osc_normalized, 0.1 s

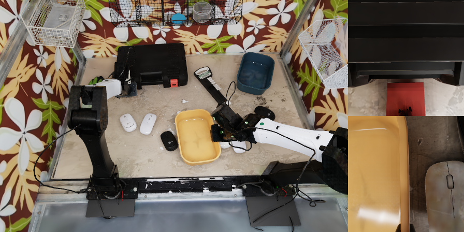R 203 -116 69, 37 24 -90, 10 -97 -22, 5. L 466 276 38, 53 2 -85, 3 -100 0, 0. Camera -186 44 869, 52 1 -86, -2 -100 -2

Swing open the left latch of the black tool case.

[-0.002, 0.001, -0.013, -0.006, -0.003, 0.000, 1.00, -0.003, 0.001, 0.020, 0.000, 0.000, 0.000, 1.00]
